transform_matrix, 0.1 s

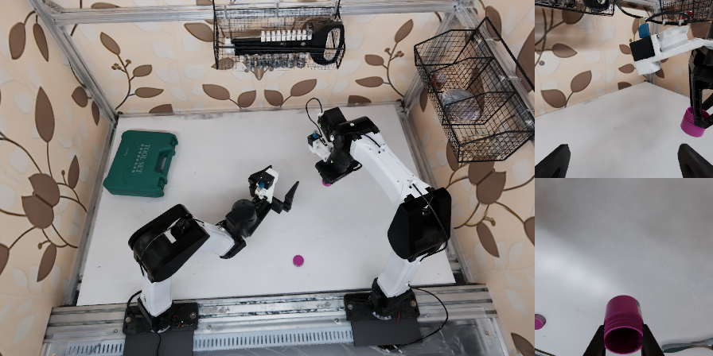R 336 -188 155, 10 4 -99, 50 -87 1, 28. L 335 -48 172, 79 -61 4, -61 -79 0, 89. Camera -126 13 964, 50 -2 -86, -5 -100 -1
right matrix: 0.862 0.496 0.104 0.336 0.494 -0.868 0.044 -0.188 0.112 0.013 -0.994 0.155; gripper: 0.028
left matrix: -0.036 -0.614 0.788 0.335 0.022 -0.789 -0.614 -0.048 0.999 -0.005 0.042 0.172; gripper: 0.089

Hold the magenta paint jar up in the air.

right matrix: 0.838 0.539 0.085 0.328 0.535 -0.843 0.059 -0.219 0.103 -0.003 -0.995 0.167; gripper: 0.000
left matrix: -0.120 -0.698 0.706 0.321 0.039 -0.714 -0.699 -0.094 0.992 -0.056 0.112 0.168; gripper: 0.088
